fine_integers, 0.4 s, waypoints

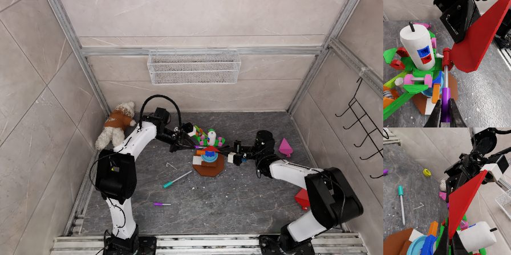R 318 -51 216, 15 98 -10, 66 -3 75, 3. L 354 60 199, -9 -87 -49, -99 10 1, 10. Camera -122 67 897, 64 -1 -77, -1 -100 0
31848,-5066,21606,-8796,-18886,-18168,276,35448,5953,19912,14847,-16325,8544,1007

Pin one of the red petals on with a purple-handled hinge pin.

31858,-5068,21604,-8802,-18887,-18171,0,35443,5400,19875,14793,-16323,8634,0
